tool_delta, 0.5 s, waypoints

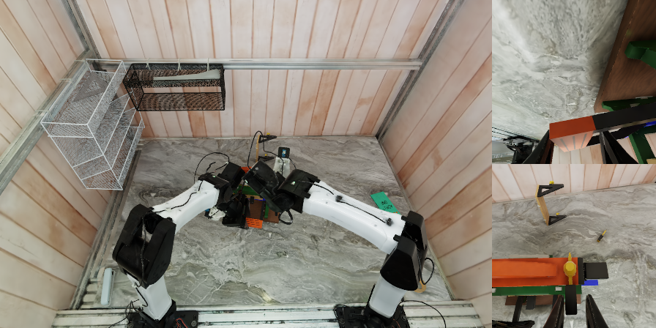R 104 661 466, 13 67 73, 99 -1 -17, 21. L 3 805 409, 44 90 0, 16 -7 98, 45. Camera 887, 0 78 63, 100 0 0

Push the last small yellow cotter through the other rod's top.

R477546455488484491501 L500498460501502498501
